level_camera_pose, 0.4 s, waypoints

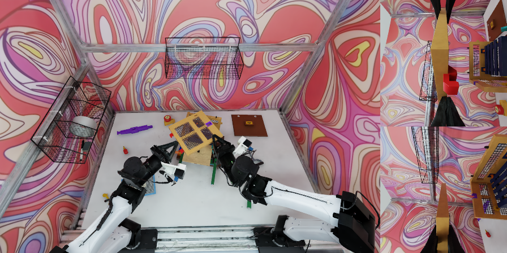R 94 589 420, -37 -4 93, 3 100 6, 12. L -63 599 399, 67 -9 73, 5 100 8, 0. Camera 905, 0 77 63, 100 1 0
R524647355463496593503600506012 L484650350567491573505600508000

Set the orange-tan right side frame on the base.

R523648355462497593505600505000 L482652347568492573505600506000
